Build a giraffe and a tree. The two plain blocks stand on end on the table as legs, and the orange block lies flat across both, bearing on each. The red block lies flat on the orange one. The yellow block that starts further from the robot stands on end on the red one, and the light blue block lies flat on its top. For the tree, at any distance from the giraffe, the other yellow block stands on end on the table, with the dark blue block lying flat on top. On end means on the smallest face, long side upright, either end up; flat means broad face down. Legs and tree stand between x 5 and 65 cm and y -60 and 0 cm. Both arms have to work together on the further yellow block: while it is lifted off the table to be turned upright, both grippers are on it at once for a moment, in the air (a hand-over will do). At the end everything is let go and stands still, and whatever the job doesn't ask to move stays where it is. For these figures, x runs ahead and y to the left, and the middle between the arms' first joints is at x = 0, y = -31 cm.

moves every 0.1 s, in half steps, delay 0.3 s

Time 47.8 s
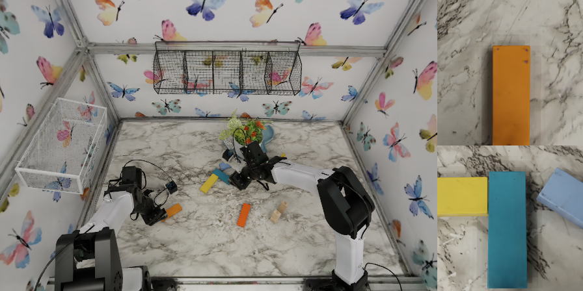C551 R516709374457584534561499580055 L453706339533591523557500418051

R494494500
R497496500
hold
hold
hold
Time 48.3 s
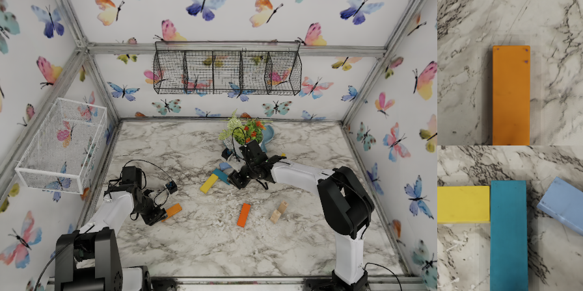C551 R515708374457583534561499579055 L453706339533591523557500418051

R487518512
R473536521501500501500
R466550525
R466552519
R473534518
R476516521505500503500
R480506523507500505500
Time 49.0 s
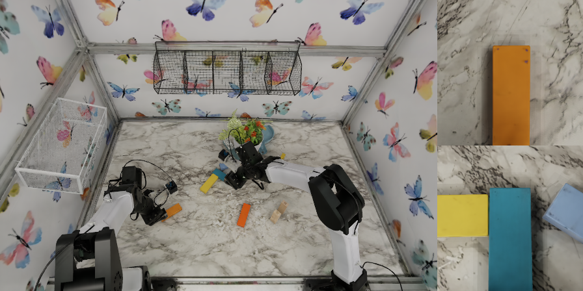C551 R512714376457584533560500580055 L453706339533591523557500418051

R485506519505500503500
R489510512
R491512508
R493508507
R494504508
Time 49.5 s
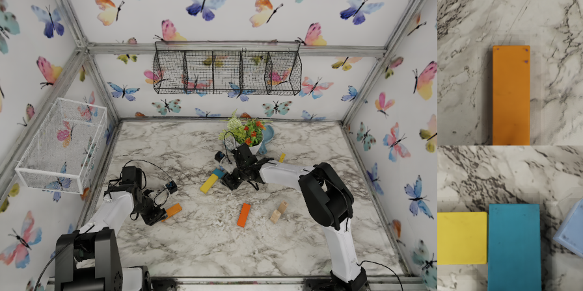C551 R509718378456584533560500580055 L453706339533591523557500418051

R494500508
R494500508
R495500507
R497502505
R497502505
R498500504
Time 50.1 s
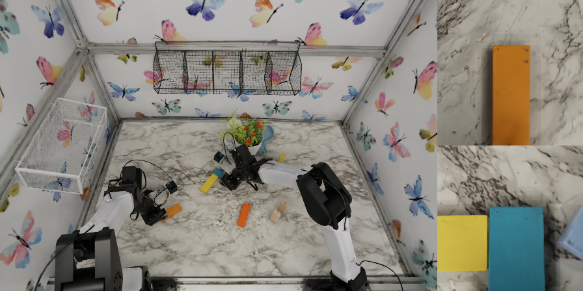C551 R508719378456584533560500580055 L453706339533591523557500418051

R499500501500500500460
R499498501500500500460
R500500500500500500463
R501502499500500500472
R501502499500500500472
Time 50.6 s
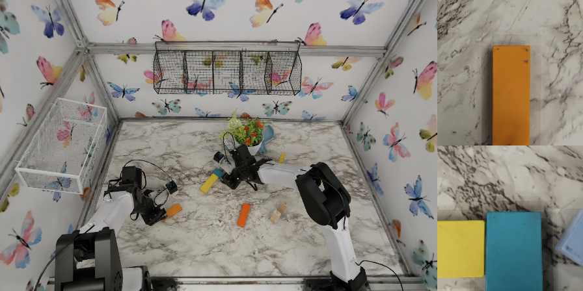C551 R508719379456583534560499580028 L453706339533591523557500418051

R501502499500500500472
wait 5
R503502497
R503502497
R503502497
R503502497
hold
hold
hold
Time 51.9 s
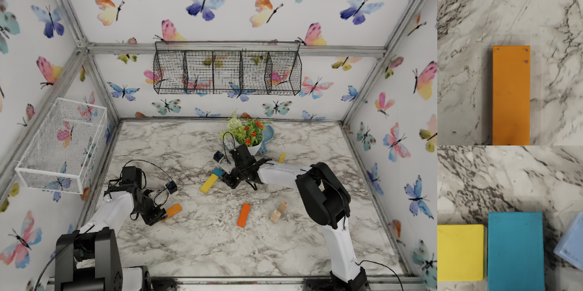C551 R508719379456583535560499580028 L453706339533591523557500418051

hold
R501490499
R503482497497500500490
R502462496
R502440496
R516412497499496499490
R528384502501494501490
R555374505505490506490
R582376508507488507490
